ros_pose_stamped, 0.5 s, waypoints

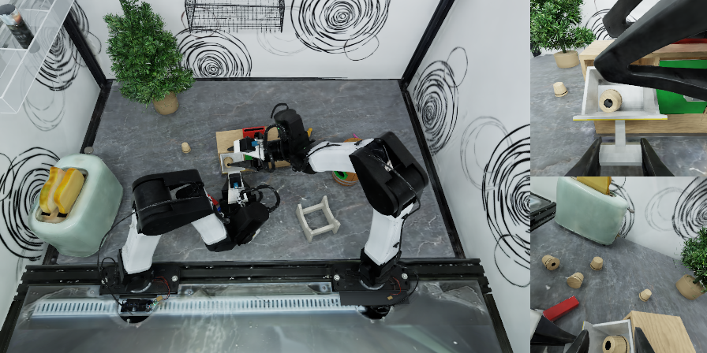R 299 63 144, 4 95 -31, 93 8 35, 41. L 274 63 61, 97 15 -18, 15 -99 2, 33. Camera -199 -8 881, 51 -2 -86, -2 -100 1
right_pose: {position: {x: 0.2992, y: 0.0625, z: 0.1440}, orientation: {x: -0.468, y: -0.662, z: -0.491, w: 0.318}}
right_gripper: {position: 0.0406}
left_pose: {position: {x: 0.2743, y: 0.0626, z: 0.0605}, orientation: {x: -0.766, y: -0.064, z: -0.638, w: 0.043}}
left_gripper: {position: 0.0332}

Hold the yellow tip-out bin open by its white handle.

right_pose: {position: {x: 0.3031, y: 0.0662, z: 0.1708}, orientation: {x: -0.460, y: -0.662, z: -0.501, w: 0.315}}
right_gripper: {position: 0.0403}
left_pose: {position: {x: 0.2745, y: 0.0627, z: 0.0605}, orientation: {x: -0.766, y: -0.063, z: -0.638, w: 0.044}}
left_gripper: {position: 0.0267}
